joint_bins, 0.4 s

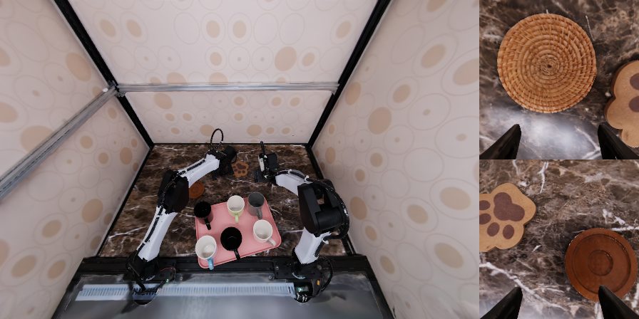R joints 14 104 63 -12 1 1, 439 -194 67, 57 14 -81, 23 -97 0, 81. L joints -34 143 124 -60 -13 -53, 458 36 33, 29 7 -95, 33 -94 3, 78. Camera -61 -58 798, 64 -1 -77, -1 -100 0

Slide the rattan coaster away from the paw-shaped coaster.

131 137 143 113 126 126 216 128 130 125 132 129 128 208
